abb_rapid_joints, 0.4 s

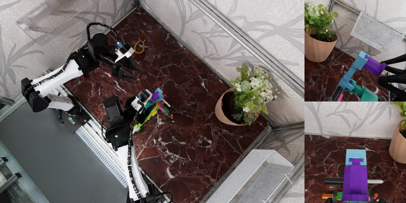R joints 63 98 110 -64 53 41, 295 -16 353, 88 -2 -48, 1 -100 6, 46. L joints -8 79 72 -5 65 -13, 338 103 372, 28 -95 -10, -86 -30 41, 46. Camera 179 -152 1166, 15 15 -98, 71 -70 0
T_ROB_R: MoveAbsJ [63.5,97.7,110.2,-64.1,52.8,41.0], vmax, fine, tool0;
T_ROB_R: g_MoveTo 46.0;
T_ROB_L: MoveAbsJ [-8.0,79.3,71.6,-4.7,64.6,-13.2], vmax, fine, tool0;
T_ROB_L: g_MoveTo 45.5;

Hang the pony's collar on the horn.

T_ROB_R: MoveAbsJ [65.4,98.0,112.6,-67.0,55.3,43.8], vmax, fine, tool0;
T_ROB_R: g_MoveTo 45.7;
T_ROB_L: g_MoveTo 46.0;
